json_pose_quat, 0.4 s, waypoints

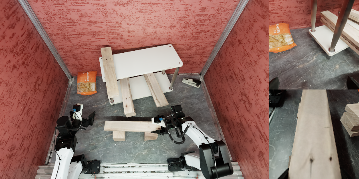R 206 -123 123, 5 87 -48, 100 -3 4, 65. L 290 279 193, 89 -31 -34, -31 -95 5, 93. Camera -99 -18 1005, 56 0 -83, -3 -100 -2
{"right": {"position": [0.206, -0.123, 0.123], "rotation": [0.342, -0.611, -0.607, -0.377], "gripper": 0.065}, "left": {"position": [0.290, 0.279, 0.193], "rotation": [0.111, 0.810, -0.116, 0.564], "gripper": 0.093}}

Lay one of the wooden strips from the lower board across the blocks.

{"right": {"position": [0.193, -0.116, 0.107], "rotation": [0.361, -0.609, -0.618, -0.342], "gripper": 0.047}, "left": {"position": [0.307, 0.277, 0.197], "rotation": [0.116, 0.785, -0.145, 0.591]}}
